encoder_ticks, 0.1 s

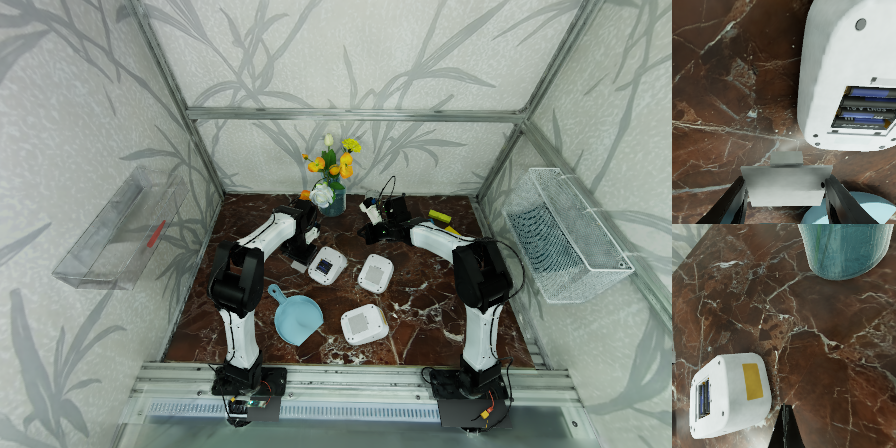R joints 24 118 84 -13 -28 4, 454 -18 108, 37 67 -65, 60 -70 -38, 0. L joints -17 111 86 -61 -1 10, 357 186 80, 5 -3 -100, -48 -88 0, 53. Camera -131 60 892, 62 1 -78, 1 -100 0
2318,3391,3003,1905,1733,2094,0,1851,3312,3028,1354,2042,2166,53

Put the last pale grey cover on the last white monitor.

2318,3391,3003,1905,1733,2094,0,1790,3261,2990,1404,2056,2125,47
